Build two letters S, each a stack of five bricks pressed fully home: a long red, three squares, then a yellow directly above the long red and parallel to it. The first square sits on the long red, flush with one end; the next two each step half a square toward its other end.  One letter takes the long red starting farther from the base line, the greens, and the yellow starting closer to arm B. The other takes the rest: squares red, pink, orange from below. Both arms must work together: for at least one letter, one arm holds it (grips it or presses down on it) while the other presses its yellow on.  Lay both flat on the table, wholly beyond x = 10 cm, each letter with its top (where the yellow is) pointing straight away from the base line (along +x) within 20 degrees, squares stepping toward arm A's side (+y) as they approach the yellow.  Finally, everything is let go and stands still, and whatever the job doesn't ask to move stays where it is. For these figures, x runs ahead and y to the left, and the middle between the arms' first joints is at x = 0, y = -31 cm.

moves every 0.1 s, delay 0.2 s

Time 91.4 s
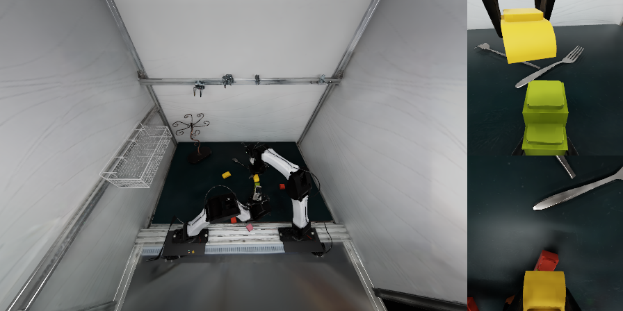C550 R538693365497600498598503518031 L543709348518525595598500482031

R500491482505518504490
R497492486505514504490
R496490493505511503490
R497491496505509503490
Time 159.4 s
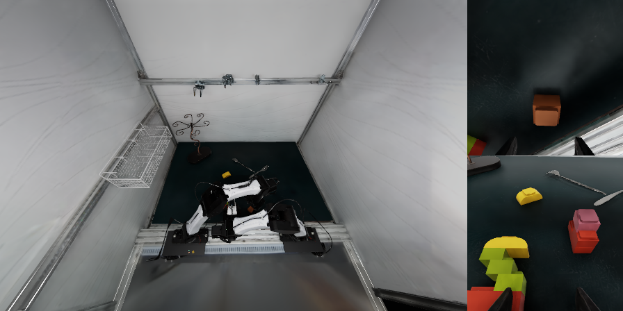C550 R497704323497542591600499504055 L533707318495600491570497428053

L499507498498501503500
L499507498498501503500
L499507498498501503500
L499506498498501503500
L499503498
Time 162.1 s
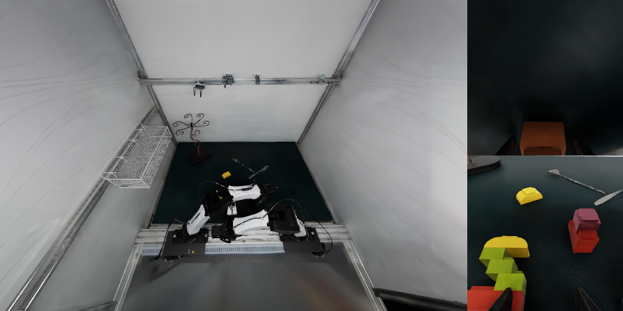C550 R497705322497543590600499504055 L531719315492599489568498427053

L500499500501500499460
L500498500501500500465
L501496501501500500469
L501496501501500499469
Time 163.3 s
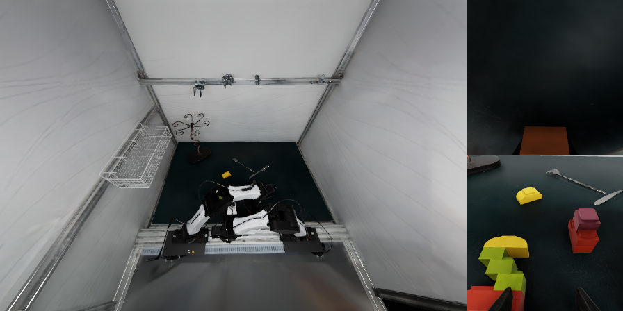C550 R497705322497543590600499504055 L530717315491599489568498427031

L493461509500493500490
L487466514499488502490
L483469526498481502490
L483470535499476500490
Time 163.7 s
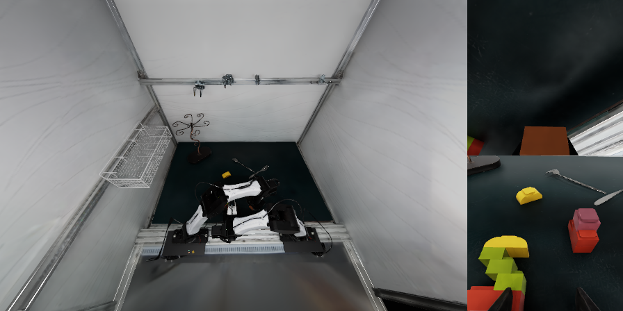C550 R497705322497543590600499504055 L532706317494599490570497428031

L482479537499473500490
L482485535499472501490
L484490534498472500490
L486494535499472500490
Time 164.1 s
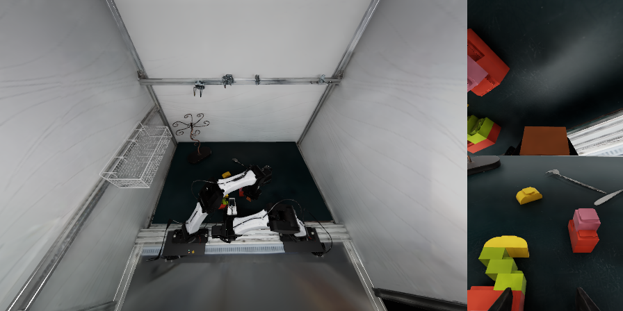C550 R497705322497543590600499504055 L527698331497599489586497449031

R509500508503500500522 L486499536498472500490
R518501516506500500522 L486503536498472500490
R526499525508500500513 L489509531497476501490
R522488529510500504500 L492513524497480502490
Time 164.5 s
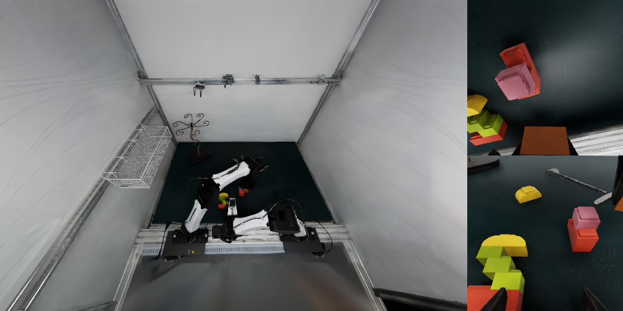C550 R499707323497543590600497505071 L523694342503600491595495471031

R513479529511500508500 L496514517497485502490
R506477524511499508500 L497512513497488501490
R500479517510499507500 L498510511498491501490
R499480515509499506500 L499510511499492501490
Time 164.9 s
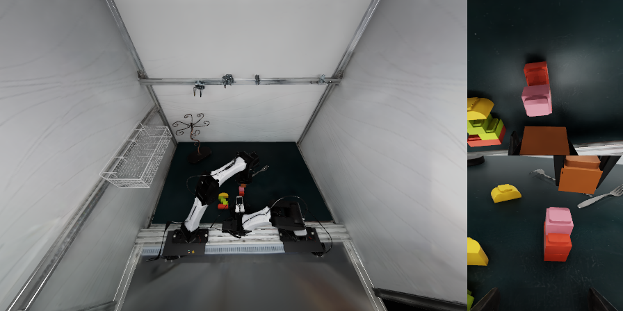C550 R511711330498537593600494505078 L519696350504599490599495490031

R499481514508500506500 L500512510499493501490
R501481513507500506500 L501513509499494501490
R501481513507501506500 L500513509499495501490
R501481512506501506500 L500514509498495501490
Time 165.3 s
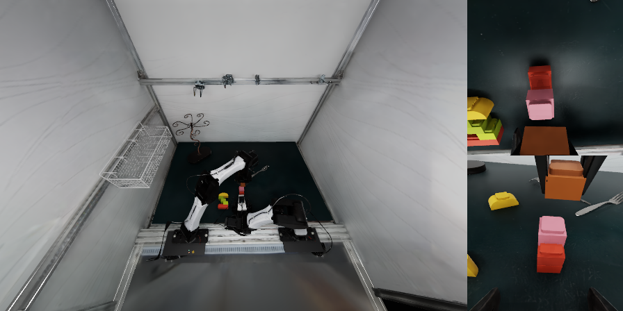C550 R513711333496533594600493506078 L518696351505599491600494495031

R501481512506501505500 L499514509498495501490
R502481512506501505500 L499515508498495501490
R501481510506501505500 L500514508499496501490
R498482508505502506500 L500513506499497501490
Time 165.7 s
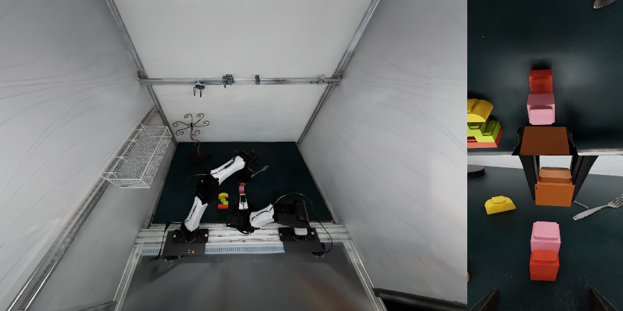C550 R515710335496531595600493507078 L518697353506599491600494498031

R496481506504502506500 L500513504498498501490
R496482505504502505500 L499513503498498501490
R497482505504502505500 L499513503497498502490
R497482505504502505500 L498513503497498502490
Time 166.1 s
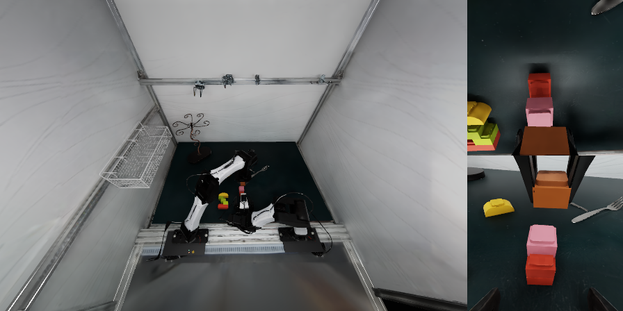C550 R515710336495530595600494507078 L519697354507599492600493498031

R497485505503502505500 L498511502498498502490
R497490503502501503500 L499506502
R498495502
R498498500
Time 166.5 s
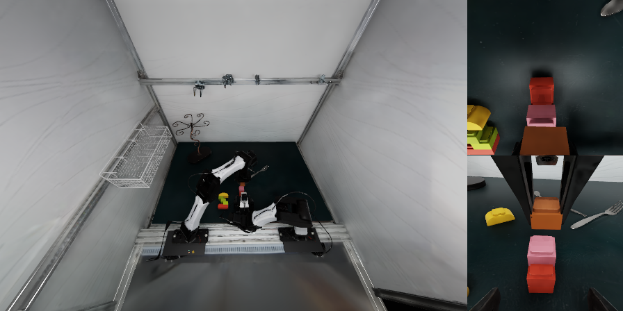C550 R515707337496527596600497505078 L518700354505599490600495500031

R498499500
hold
hold
hold
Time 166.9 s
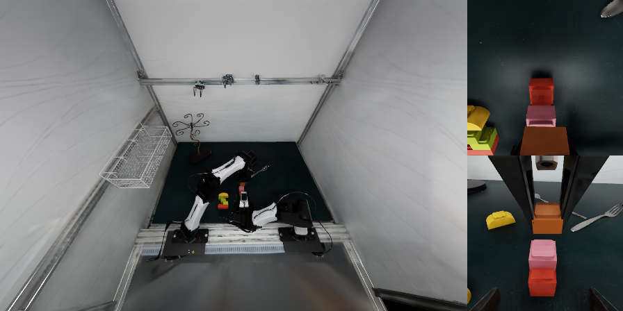C550 R514706337496526596600497505078 L518700354505599490600495501031

hold
R498503505
R496505510
R496508516
R496512517499500500500
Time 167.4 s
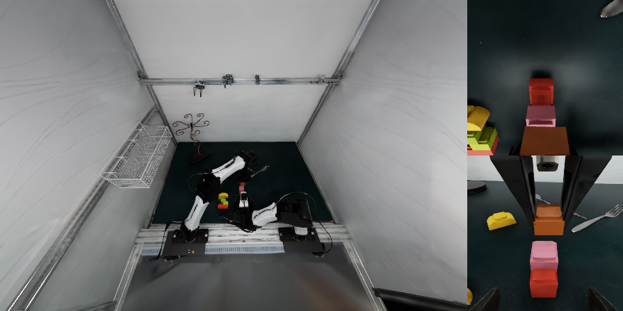C550 R514705338496526597600498505078 L518700354505599490600495501031

R496517515
R497519512497498497500
R498518509497497497500
R499517508497497497500
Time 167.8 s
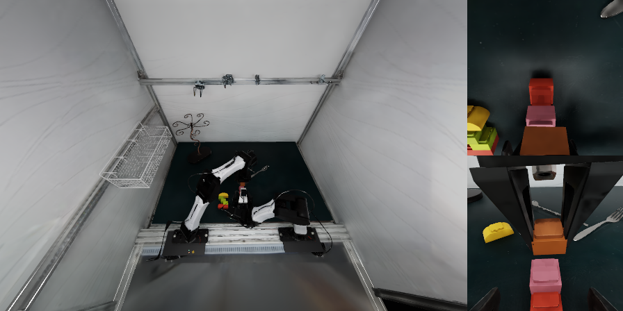C550 R513705345498524597600500502078 L518700354505599490600495501031

R500518507497497497500
R502519503497497496500
R503519502497497496500
R504519502497497497500
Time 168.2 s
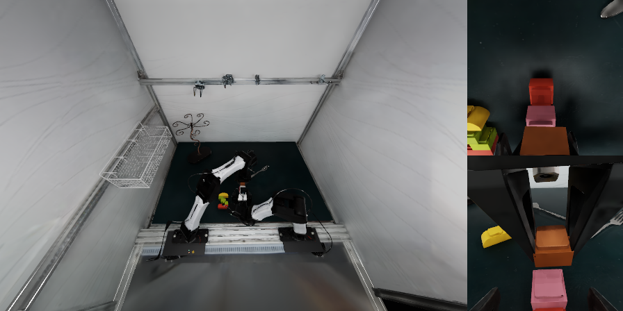C550 R513705348498523597600501502078 L518700354505599490600495501031

R503519502497497497500
R503519500497497497500
R501518498496497496500
R501517498496497496500
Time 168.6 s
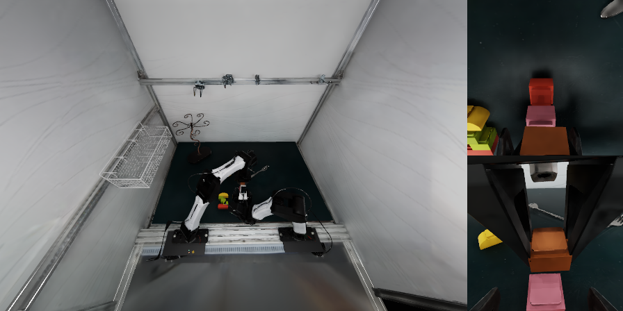C550 R514705349498523597600501502078 L518700354505599490600495501031

R501517498496497496500
R502517498497497496500
R502515498497498497500
R502510498498499498500
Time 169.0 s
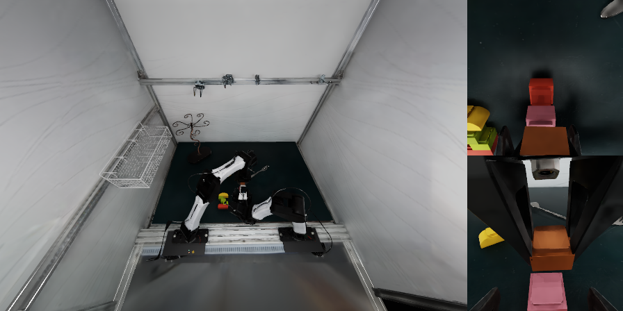C550 R513707349497524597600500503078 L518700354505599490600495501031

R500503499499499500460
R500501500500500500460
R501500500500500500460
R501500500500500500461
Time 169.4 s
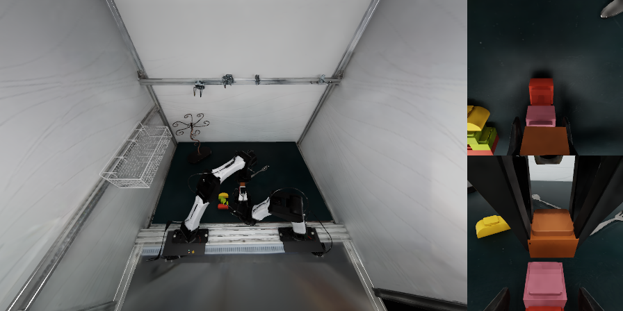C550 R514710348496526596600498505039 L518700354505599490600495501031

R501500500500500500469
R501500500500500500470
R501500500500500500470
hold
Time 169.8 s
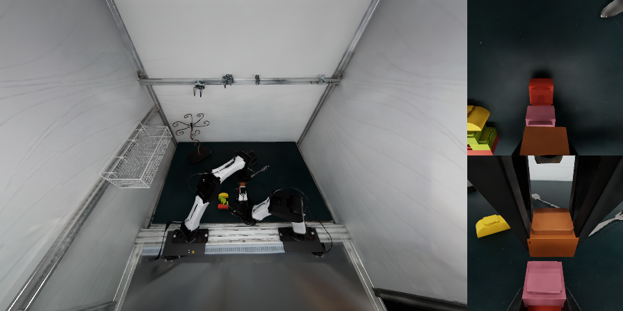C550 R514710348496526596600498505031 L518700354505599490600495501031

hold
hold
hold
hold
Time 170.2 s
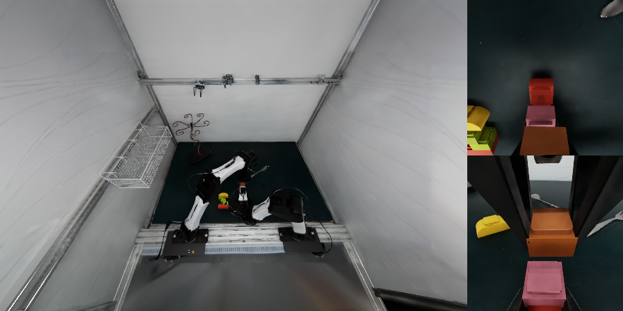C550 R514710348496526596600498505031 L518700354505599490600495501031

R500501500
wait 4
L498502498
L497504497
L496504497
L498501499
L501498501
L501497502
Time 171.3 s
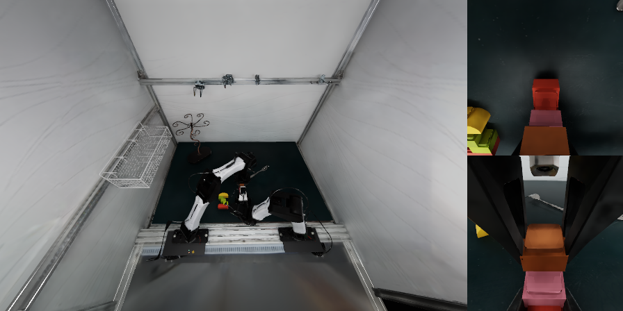C550 R514710348496526596600498505031 L517703353503599488600497501031

L501495502
L501495502
L501495502
L501495502
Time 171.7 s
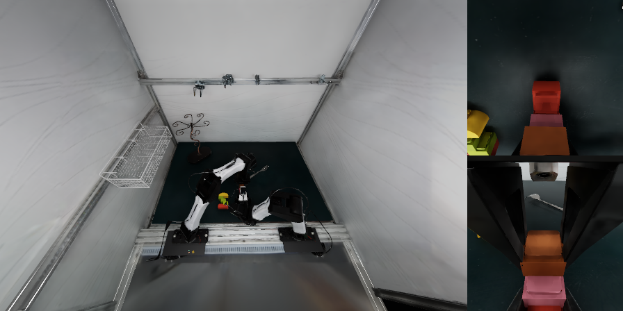C550 R514710348496526596600498505031 L517705353503599488600497501031

L501494502
L501495502
L501495502
L501495502
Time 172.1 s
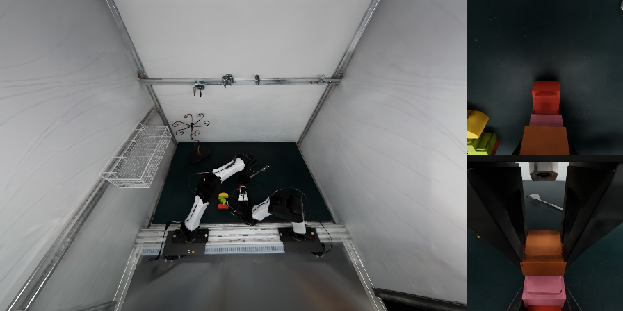C550 R514710348496526596600498505031 L517705353504599488600496501031

L501495501
L500495501
L500495501
L499496500
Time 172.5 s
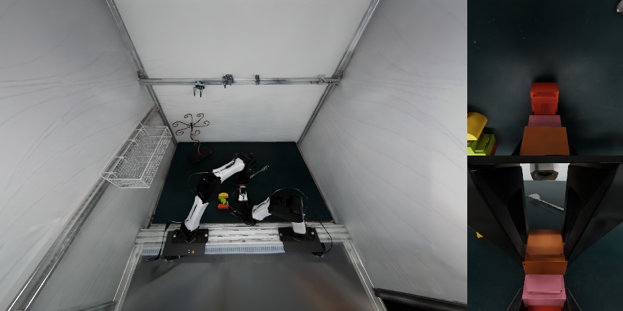C550 R514710348496526596600498505031 L517704353505599489600495501031

L499496499
L499497499
hold
hold
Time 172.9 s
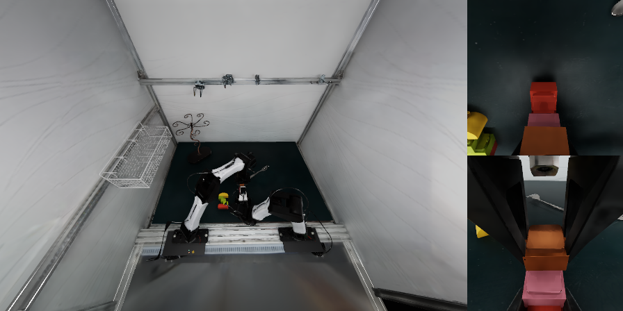C550 R514710348496526596600498505031 L517703354506599490600494501031

hold
L499502499498500501490
L499504499
L500505499498500502490
L500507500
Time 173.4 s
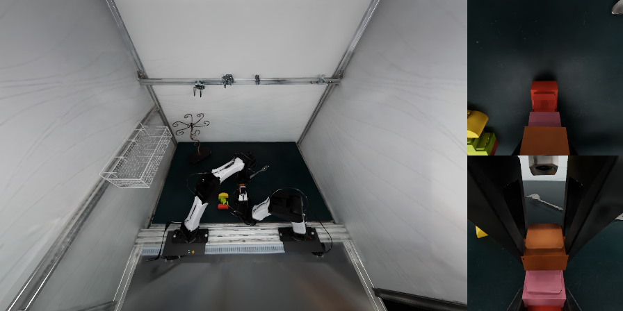C550 R514710348496526596600498505031 L517703353505599490600495501031

L500510500498500502490
L501513500497500503490
L501514500497500503490
L500516500497500503490
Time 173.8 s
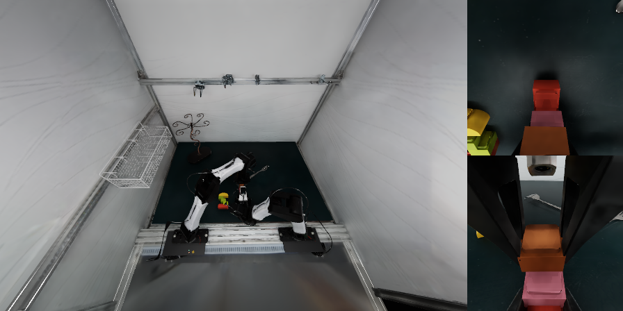C550 R514710348496526596600498505031 L517703353505599489600495501031

L501517500497500503490
L501517500497500503490
L501517500497500503490
L501516500497500503490
L501515500497500503490
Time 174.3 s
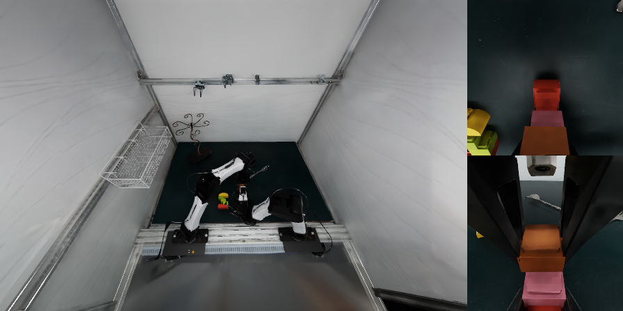C550 R514710348496526596600498505031 L517703353504599489600496501031

L501513500498500502490
L501510500
L501510500
L501510500
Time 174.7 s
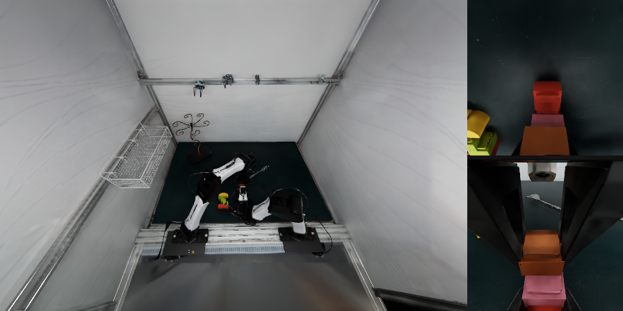C550 R514710348496526596600498505031 L516705353503599488600497501031

L501510500
L501510500
L501510500
L501510500
L501510500
L501510500
L501510500
L500507500
L500504500
L500498500
L500491500
L502494500
L503497501502500499490
L503497501
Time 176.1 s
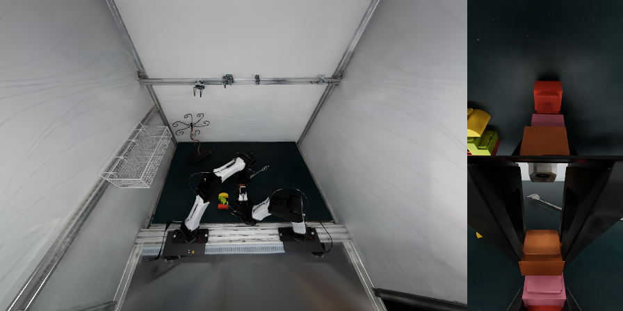C550 R514710348496526596600498505031 L516705353502599486600498501031

L503496501
L503494501
L503494501
L503494501
L503494501
L503494501
L503494501
L503494501
L502495502
L502495502
L501495502
L501494501
L500495501
L500495501
L499495500
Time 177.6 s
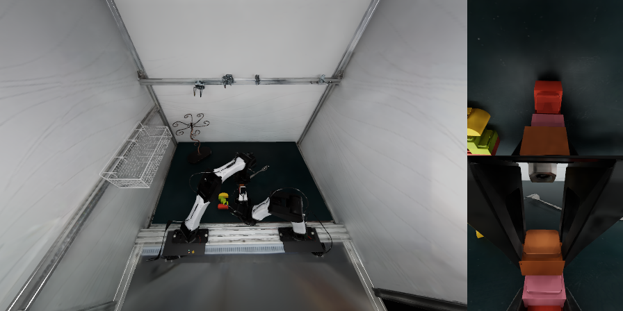C550 R514710348496526596600498505031 L517705354503599487600497502031

L499495500
L498496499
L498497498
L498498498
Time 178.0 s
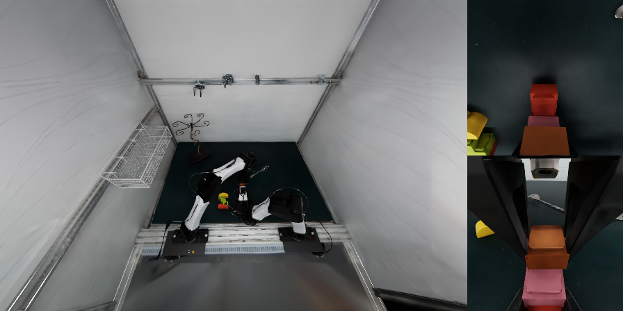C550 R514710348496526596600498505031 L517704354504599489600496502031

L498498497
L498498498
L499498498
hold
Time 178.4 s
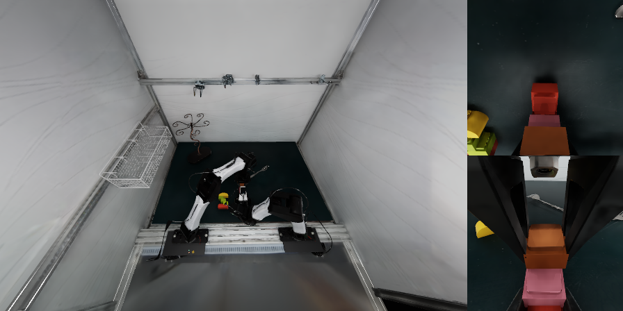C550 R514710348496526596600498505031 L517704354503599488600497502031

hold
hold
hold
L501499501
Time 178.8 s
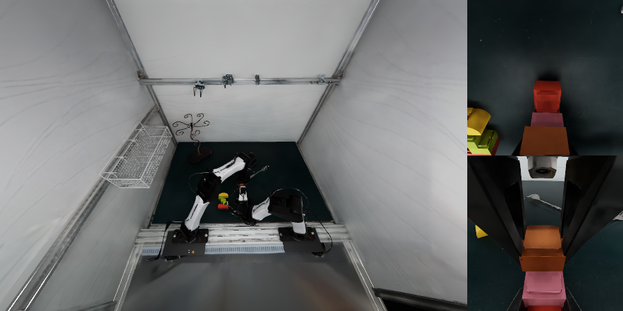C550 R514710348496526596600498505031 L517704353503599488600498502031

L501499501
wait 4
L502500501
L503500500
L502500500
L501502499
L500502499
L500502500
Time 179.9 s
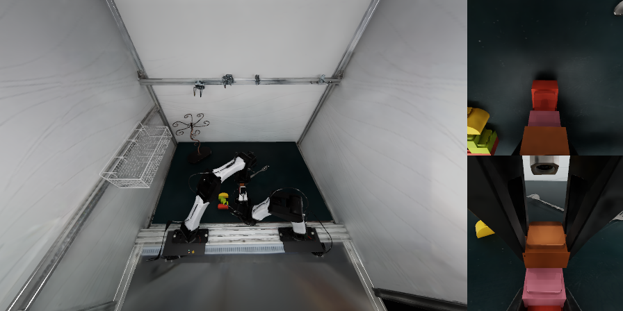C550 R514710348496526596600498505031 L517703354503599488600497502031

L500502500
L500502500
L500502500
L500502500
L500502500
L500502500
L500502500
hold
L500502500
L500504499499501501490
L500505499
L499507499498501502490
L499510499498500502490
L498512498497500503490
L498516497497500504490
L497518497496501504490
L497519497496501504490
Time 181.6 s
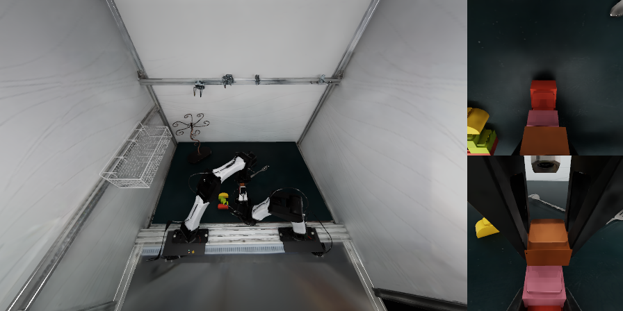C550 R514710348496526596600498505031 L518703354504599489600496502031

L497517497496500504490
L497514498497500503490
L497513498497500503490
L497512498497500503490
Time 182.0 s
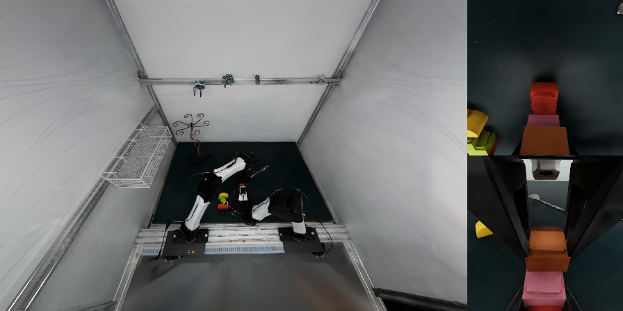C550 R514710348496526596600498505031 L518704354503599488600498501031

L497512498497500503490
L498511498498501503490
L498511498498501503490
L498511498498500502490
L498510498
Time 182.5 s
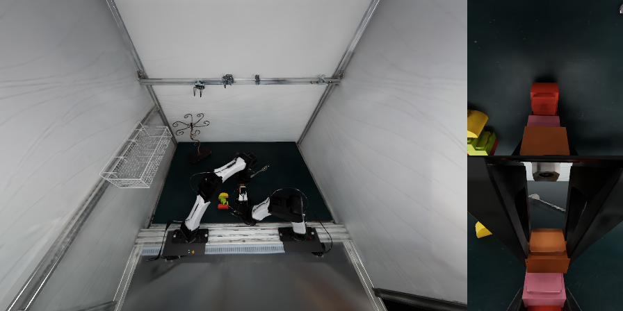C550 R514710348496526596600498505031 L517705354502599487600498501031

L498510498
L498510498
L498510498
L498510498
L498510498
L498510498
L498507499
L499504499
L499498499
L500491499
L499494499500500500490
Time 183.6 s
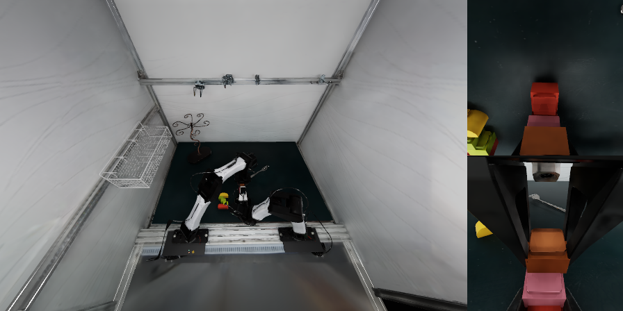C550 R514710348496526596600498505031 L517705354501599486600499501031

L499497499503500498490
L499496499503500497490
L499494499503500498490
L499494499
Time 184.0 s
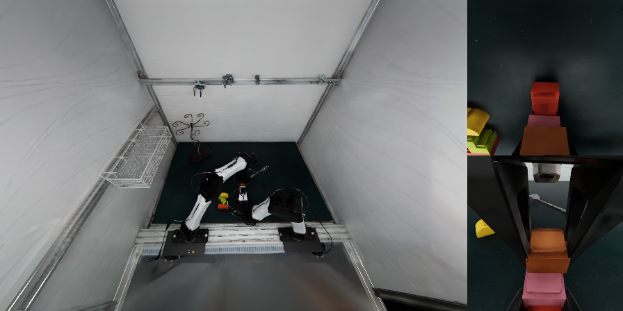C550 R514710348496526596600498505031 L517705354501599486600499501031

L499494499
L499494499
L499494499
L499494499
L499495499
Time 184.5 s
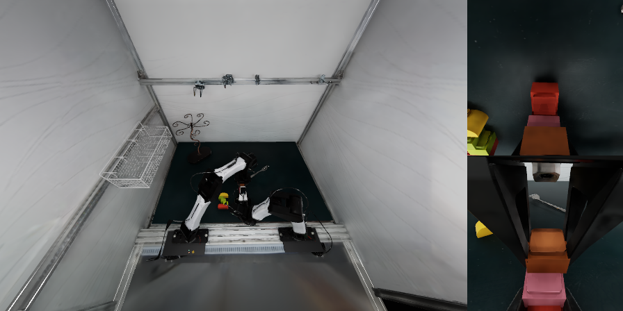C550 R514710348496526596600498505031 L517705354502599487600499501031

L499495499
L499495499
L499495499
L499495500
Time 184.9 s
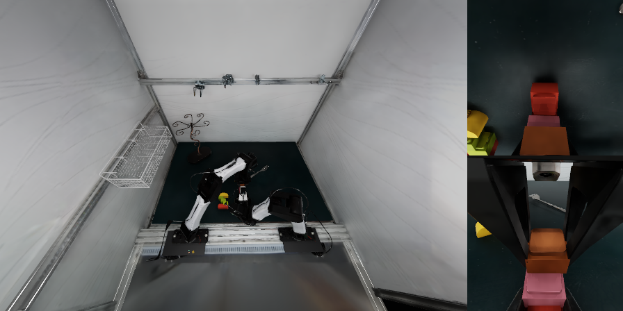C550 R514710348496526596600498505031 L517705354502599488600498501031

L499495500
L499495500
L500495500
L501495501
L501495501
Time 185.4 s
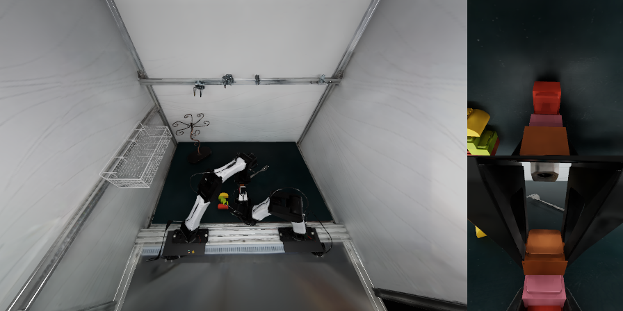C550 R514710348496526596600498505031 L517705353501599487600499501031

L501496502
L502497502
L502500501
L502503501499500500490
